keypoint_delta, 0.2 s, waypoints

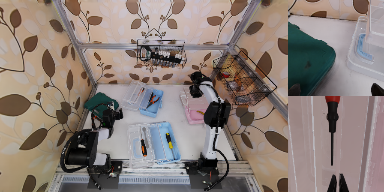R 409 755 631, 21 93 31, 11 29 -95, 0. L -227 786 506, 2 41 91, 100 -9 2, 93. Camera 882, 0 77 64, 100 0 0

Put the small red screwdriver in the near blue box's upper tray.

R507492503497495515500503492 L500500500500499500500499500
